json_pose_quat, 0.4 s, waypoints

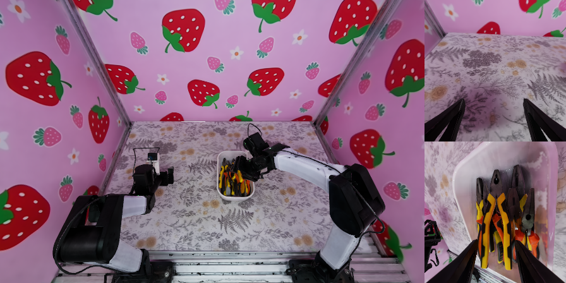R 353 -53 89, 20 42 -89, -23 -86 -46, 65. L 388 296 73, 86 -6 -51, -5 -100 5, 93. Camera -49 63 797, 64 0 -77, -1 -100 -1
{"right": {"position": [0.353, -0.053, 0.089], "rotation": [0.227, -0.961, 0.138, -0.073], "gripper": 0.065}, "left": {"position": [0.388, 0.296, 0.073], "rotation": [0.032, 0.869, -0.009, 0.493], "gripper": 0.093}}

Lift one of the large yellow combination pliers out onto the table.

{"right": {"position": [0.353, -0.047, 0.069], "rotation": [0.218, -0.963, 0.145, -0.062], "gripper": 0.066}}
